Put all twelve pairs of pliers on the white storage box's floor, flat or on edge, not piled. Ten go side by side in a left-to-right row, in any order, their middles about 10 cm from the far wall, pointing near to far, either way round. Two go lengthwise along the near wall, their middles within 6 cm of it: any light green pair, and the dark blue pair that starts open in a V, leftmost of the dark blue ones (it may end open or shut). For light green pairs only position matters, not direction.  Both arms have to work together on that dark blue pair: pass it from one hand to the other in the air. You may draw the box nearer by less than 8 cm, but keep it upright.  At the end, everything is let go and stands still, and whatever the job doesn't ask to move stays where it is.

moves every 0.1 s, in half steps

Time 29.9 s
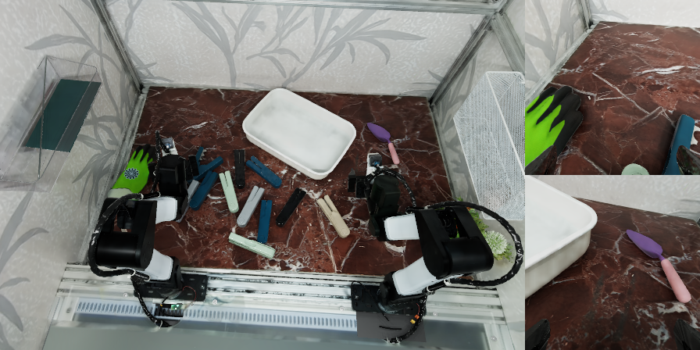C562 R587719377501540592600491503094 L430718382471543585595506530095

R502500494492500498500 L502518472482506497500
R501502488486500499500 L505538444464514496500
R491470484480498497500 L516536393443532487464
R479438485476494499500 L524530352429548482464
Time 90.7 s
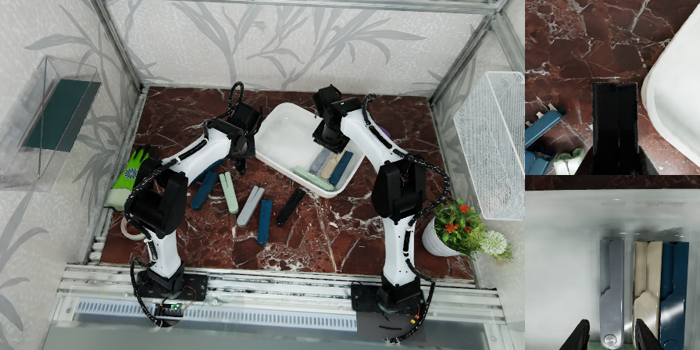C562 R556717394502596528580515442034 L486714386502590544599494508030

R395384442541466524522 L621372508520518385490
R359398411544454530512 L638392501519524373490
R339396409548450537500 L644404492517528367490
R341408410546452544500 L632426489512526381490
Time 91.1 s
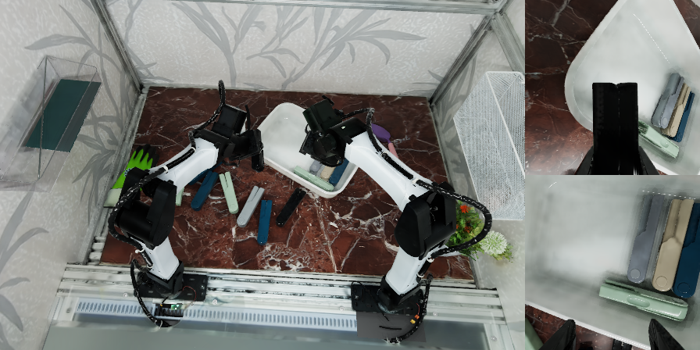C562 R539699376483588545588534466055 L502708384552573545580440504030

R345418412543454548500 L614436488508524393490
R366442429532462544500 L582442492508518423490
R387462444524468539500 L556458495505514448490
R421476474516482529500 L536462500504510468490
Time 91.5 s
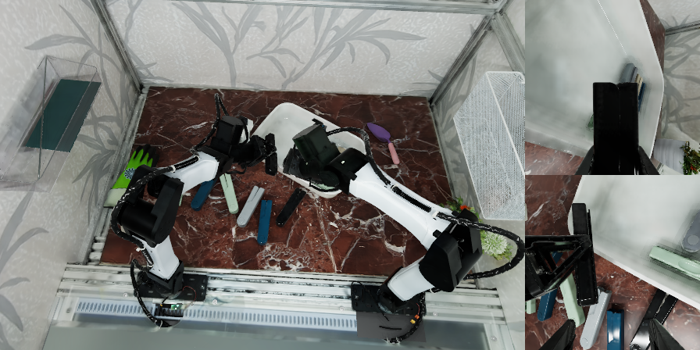C562 R523693363463578550586549488055 L512708382573554541558419504030

R447486489509490520500 L524466499505510480490
R460484502507494516500 L518466499505508486490
R466482504505496516500 L516468499507508488490
R468482502505496514500 L514470499507508490490
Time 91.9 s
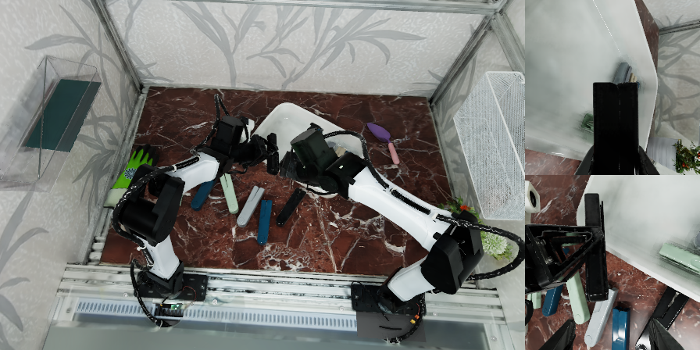C562 R520693361459576550585552491055 L513707382576551540555416504030

R470484502505496514500 L512472499507508490490
R470484502505496514500 L512472499507508490490
R470484502505496514500 L510476499506506492490
R474484501503498512500 L506480502504504494490
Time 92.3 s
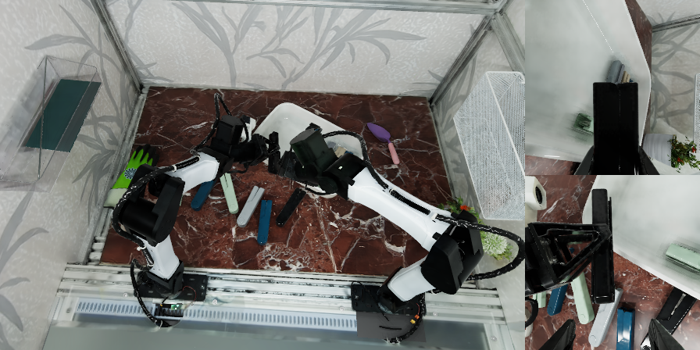C562 R518692361456574551584555493055 L515705382579548539552414501030

R482488501502498508500 L502486502
R490492501 L500490502
R496496502 L500490504
L498492504
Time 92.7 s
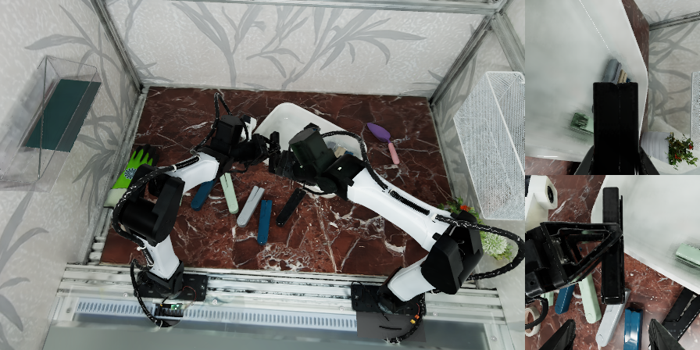C562 R517691361454572551582557494055 L515704381580547538551414500030

L500492504
L500492504
L500494504
L500494502
L500494502
L500496502
L500496502
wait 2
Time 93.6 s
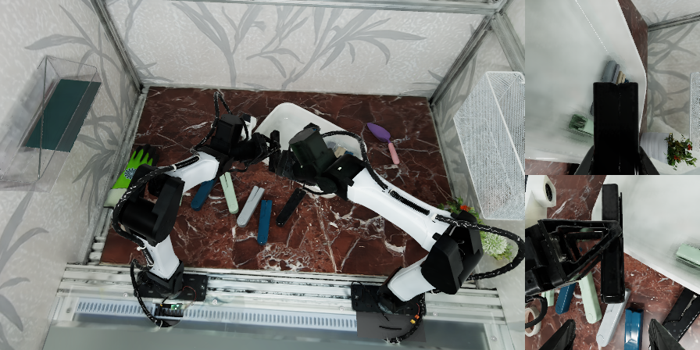C562 R516691361453572551582557494055 L515703382580546539550414500030

hold
R491506515508504502500
R480512529514506503500
R469536548518508503500
R465570558514508499500
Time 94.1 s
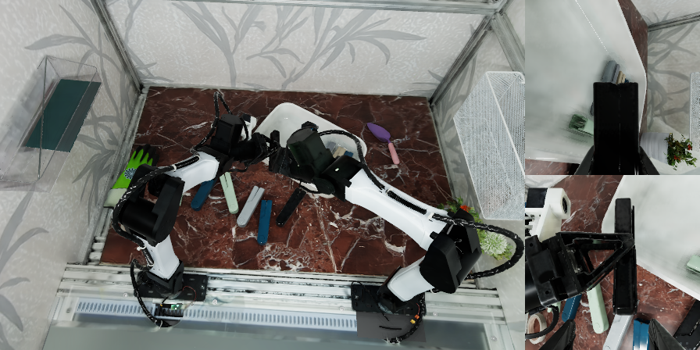C562 R513691365452567557580560497055 L515703382580546539550414500030

R475582549506508494500
R484574537502506492500
R493540522502504496479
R499522514502502498479
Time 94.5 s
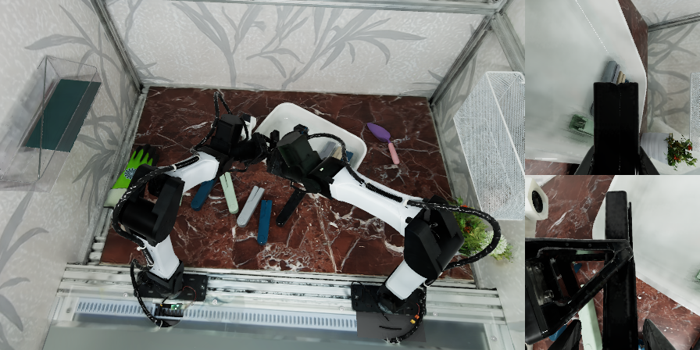C562 R511699369455568558581558495041 L515703382580547539550414500030

R503518510502502496489
R500518508
R500518508500502498478
R500518508500502498478
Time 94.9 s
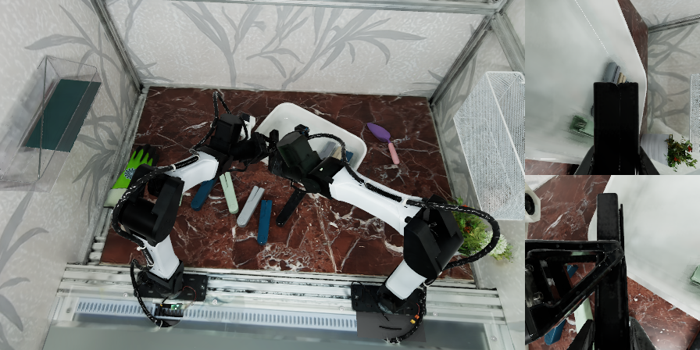C562 R511700370457569558582557495026 L515703383579547539551414500030

R496514506502500500488 L502500496
R496512504500500500489
R498512502500500500489
R498510502500500500489 L504500496
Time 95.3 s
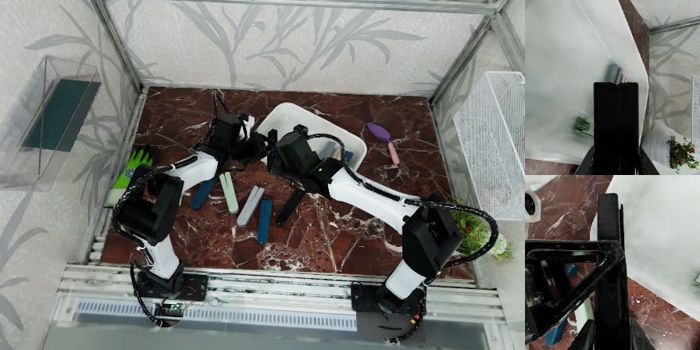C562 R511700370456568559582557495026 L514704383578547540551414500030

R500510500 L506498496
R502508500 L506496494
R502508500 L506498494500502498523
R502506500 L506498494500502498523
